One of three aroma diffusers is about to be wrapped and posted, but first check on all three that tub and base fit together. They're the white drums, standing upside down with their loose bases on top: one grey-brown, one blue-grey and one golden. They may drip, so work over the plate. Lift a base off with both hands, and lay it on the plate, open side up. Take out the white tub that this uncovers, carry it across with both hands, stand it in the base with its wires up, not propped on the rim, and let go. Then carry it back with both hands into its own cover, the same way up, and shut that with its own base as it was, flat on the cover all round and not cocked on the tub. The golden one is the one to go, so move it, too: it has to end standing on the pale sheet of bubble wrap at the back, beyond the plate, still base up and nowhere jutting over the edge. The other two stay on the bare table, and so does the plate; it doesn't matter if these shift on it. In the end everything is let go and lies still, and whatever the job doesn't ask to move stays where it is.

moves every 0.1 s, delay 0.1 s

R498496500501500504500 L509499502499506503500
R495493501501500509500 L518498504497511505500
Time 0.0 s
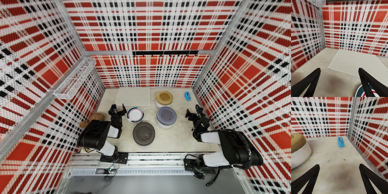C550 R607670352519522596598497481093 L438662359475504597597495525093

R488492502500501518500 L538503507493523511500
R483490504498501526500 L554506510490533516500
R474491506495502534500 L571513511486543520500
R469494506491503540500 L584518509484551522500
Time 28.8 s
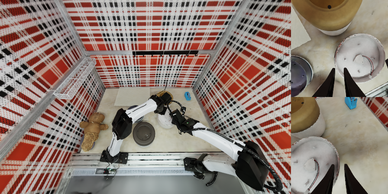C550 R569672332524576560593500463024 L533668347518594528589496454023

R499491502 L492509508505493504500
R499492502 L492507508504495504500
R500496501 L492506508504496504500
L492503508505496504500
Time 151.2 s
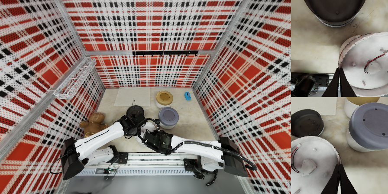C550 R521670306499575566600498503004 L481672304501598517600499504004

R504506498 L502504498
R503505498 L502503498
R503504498 L502502498
R503504498 L502502498
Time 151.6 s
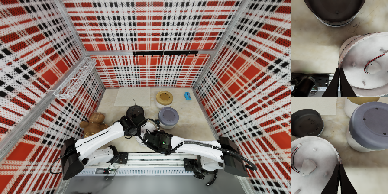C550 R521671306499575566600499503004 L481673304501598517600499504004

R503504498 L502501498
R503503498 L502501498
R503503498 L502501498
R503503499 L502501498
R503503498 L502500498
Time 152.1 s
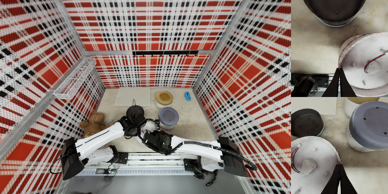C550 R521671306499575566600499503004 L481673304501598517600499504004

R503503498 L502500498
R503502498 L502500498
R503502499 L502500498
R503501499 L502499498
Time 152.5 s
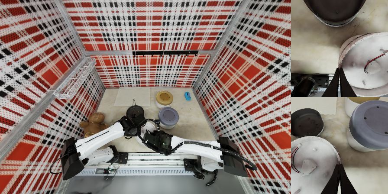C550 R521672306498575566600499503004 L481673304501598517600499504004

R503501498 L502499498
R503503498 L503501499
R502505498 L503503499
R502508499 L503506499
R502510499 L503509499
R502511499 L502509499
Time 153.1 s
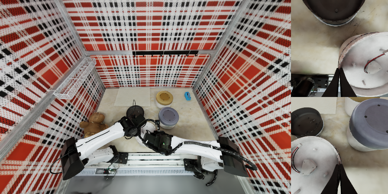C550 R521673306498575566600499503004 L481674304501599517600498503004

R501510499 L501508499
R501508500 L500505499
R500506500 L500503499
R500505500 L499502499
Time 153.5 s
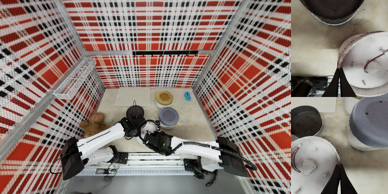C550 R522675306498575566600500503004 L481676304502599517600497503004

R500504499 L499502499
R500504500 L499502499
R500504500
R500504500
R500504500
R500504499499500499521 L499501499499500501521
R500504499499500499521 L499501499499500501521
R500496500500501499515 L499495499499499501516
R496487502 L504489501500497498500
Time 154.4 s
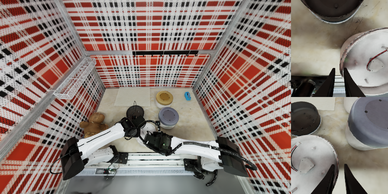C550 R524676305501576565600496504023 L480677303500599516600500500022

R493476503501501504500 L506478503500496497500
R492466504502500504500 L506469504501496498500
R489460506504495502500 L504467511503493498500
R486458507506490500500 L501472517505491498500
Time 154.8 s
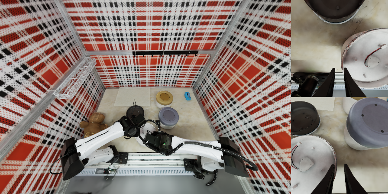C550 R524672305502576564600493506023 L479672303498599515600502500023

R481464511509481495500 L494487530507486499500
R478468514512473490500 L490497541510483500500
R473469518515466485500 L485505553513480501500
R467468520518461483500 L484509561517479501500
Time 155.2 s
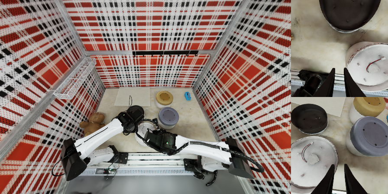C550 R522664306496575567595483526023 L473670310492598518599506512023

R464468520520458481500 L482512566520479501500
R464469520521457480500 L482514568522480501500
R463469519523456480509 L483512569524481501500
R461468517524455481509 L483510570525482500500
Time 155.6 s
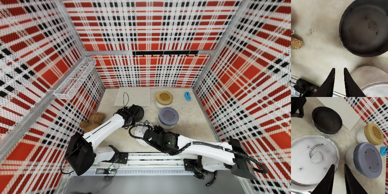C550 R515659309483568571569457558025 L463676325480594527594511532023

R459469515524455482522 L487507563524485499500
R458468514524456483517 L489505556523487498500
R461470512523461487526 L497501543519491497505
R465471510521466491518 L501499533516493496505
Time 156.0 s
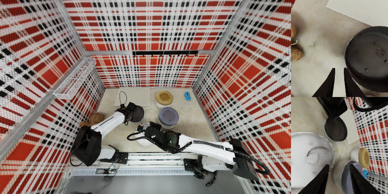C550 R508656313468562572525432569053 L455681339471588537588510545024

R472474508516476497517 L505496525512495495505
R477475507512484502508 L506495519510496495500
R481476506508491507500 L507496515508496495500
R484478505506495509500 L507496513507496496500
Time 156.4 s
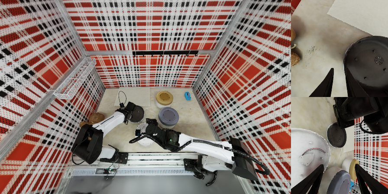C550 R503654315459558570499423563073 L454681342470586541588508548029

R487480504504497510500 L507497512507496496500
R488481504503499511500 L507497512506496496500
R488481504502499511500 L507497511506497496500
R489482504502500511500 L505496508505497496500
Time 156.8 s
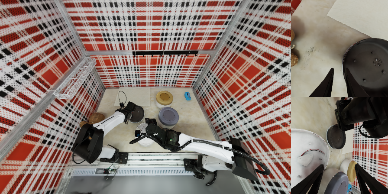C550 R502653315456557570496421562073 L454681344470585543587506549029

R491485503502500509500 L504496506504498497500
R493488502501500507500 L502497504
R496493502501501504500 L502497502
R498496501 L501498501
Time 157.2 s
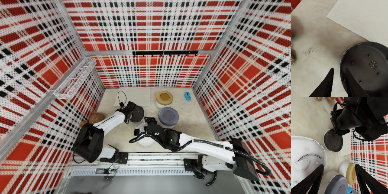C550 R500650315452552570501420560073 L455681346471584545586502551029

hold
hold
hold
hold
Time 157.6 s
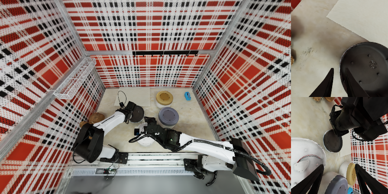C550 R499649316451552571503420560073 L455681346471584545586502552029

hold
hold
hold
hold
hold
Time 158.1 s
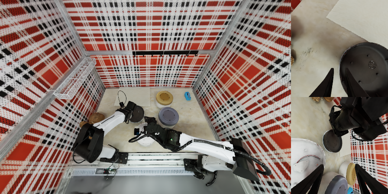C550 R499649316452551571504420560073 L455681346471584546586501552029

R501502500
R501503500
R501503500
R501503500
R501503500
R500503499
R500503499 L501504500
R500502500 L502509502
R500502500 L503517502
R500502500 L503526501
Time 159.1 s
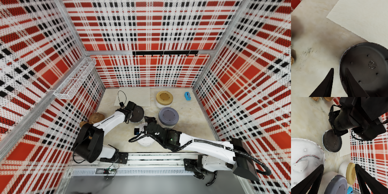C550 R499649316452551571504420560073 L455681346471584546586501552029

R500502499 L501530498
L499530495
L499520497
L500513499
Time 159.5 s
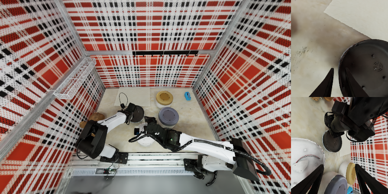C550 R499649316452551571504420560073 L456687346471584545586502551029

L500509499
L499510497
L498511496
L498511495
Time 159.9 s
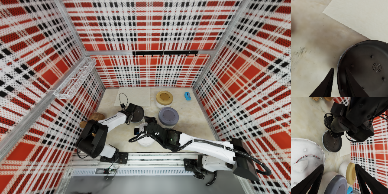C550 R499649316452551571504420560073 L456687347472584547586500551029

L498509495
L499505497
hold
hold
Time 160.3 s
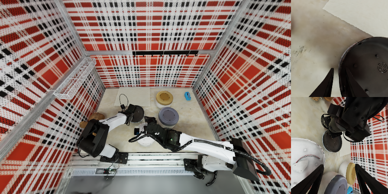C550 R499649316452551571504420560073 L456690346471584546586501551029

hold
hold
L500501499499500500470
L500501499499500500470
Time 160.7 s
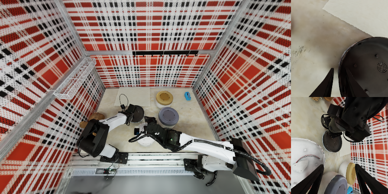C550 R499649316452551571504420560073 L456690346471584546586501551029

L500500499499500500488
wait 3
R500502501 L500494499
R499502502501499499500 L500488499
R497503504502498497500 L501483498498502500497
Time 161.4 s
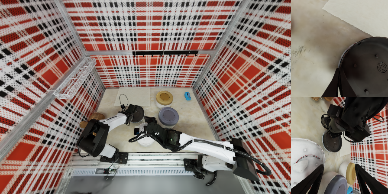C550 R499649316452551571504420560073 L456690346471584545586502551004

R496503506503497496500 L502478497496503499497
R494502510504497496500 L506476499491510497497
R492499512505496496500 L511474503488516495497
R490496514506495497500 L515474506482526490497
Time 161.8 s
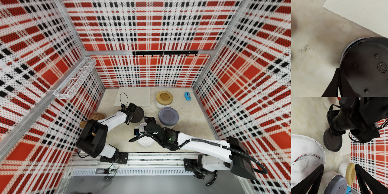C550 R499652317454553571498419559073 L456687344472588539588507547004

R488493514507495497500 L517476505476533487497
R486490514507495498507 L517477505473538483497
R485488514507494499507 L519479503473541479497
R485487513506495500509 L516480500477537478497
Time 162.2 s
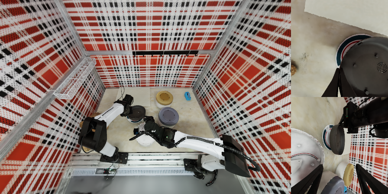C550 R499656321457554572490418556078 L459679349491597525597503522004

R486486512506495501506 L515480498482533478497
R487485509505496502505 L512484496488524482497
R488485507504496503500 L509487497493516487497
R489485506503497504500 L508490496496510491497
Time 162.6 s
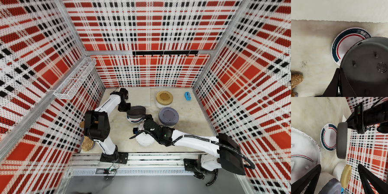C550 R498657323457553573485416552086 L460675351511599507599489497004

R489484505502497504500 L507492498498506493497
R489485504502497504500 L506493501500504494497
R490485503502498504500 L506493503501502494497
R491486503502498504500 L505493504501502495497
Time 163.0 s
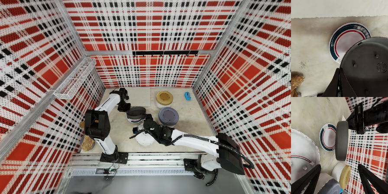C550 R497656324456553573485416552087 L460675350514599503599486492004

R492488502501498504500 L505493504501501495497
R495492502501499503500 L504493504501501496497
R497497501 L503496502501500497497
L502498501
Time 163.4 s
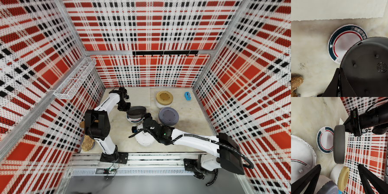C550 R495653325454550573487415550087 L461673351517598504598483491004

hold
hold
hold
hold
